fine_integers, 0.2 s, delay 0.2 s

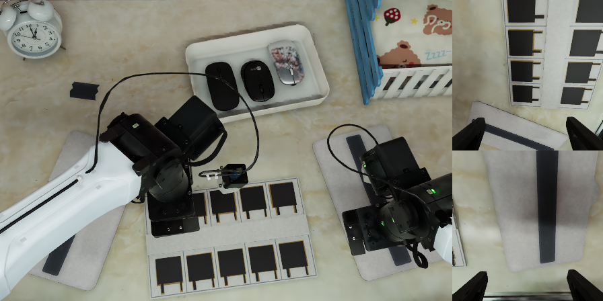R 197 -252 89, 12 -9 -99, 18 -98 11, 83. L 243 85 122, 8 -7 -99, -99 -13 -7, 86. Camera 10 13 868, 39 -1 -92, 0 -100 1
19722,-25207,8869,30198,2823,1759,8269,24318,8513,12161,23544,-20716,1607,8633

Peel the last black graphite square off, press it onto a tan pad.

20623,-23445,12339,31303,3212,2467,8640,24308,8522,12165,23552,-20714,1599,8613
